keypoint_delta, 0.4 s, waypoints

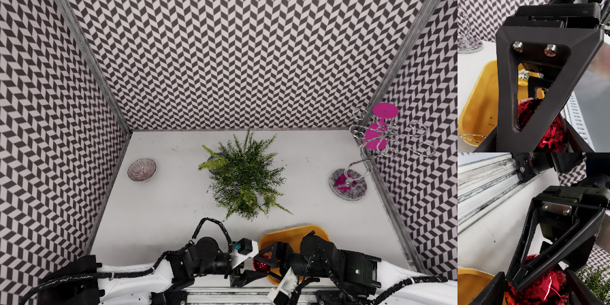R 80 729 177, -84 51 16, -44 -84 32, 62. L 76 733 174, 97 23 3, 7 -18 -98, 54. Camera 881, -2 78 62, 100 2 0

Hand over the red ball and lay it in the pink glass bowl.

R500500500508515495492485505 L497499502500501509502498491
